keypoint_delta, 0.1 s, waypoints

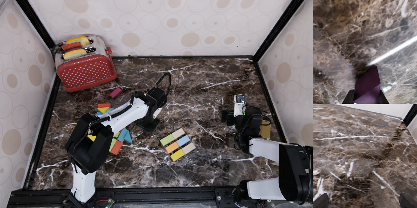R 377 773 398, 10 49 87, 98 -19 0, 93. L -32 803 310, 0 100 0, 84 0 -55, 29. Camera 836, 1 88 48, 100 -1 0

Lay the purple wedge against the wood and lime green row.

R500500500496501500504499500 L502467503493499508511499495
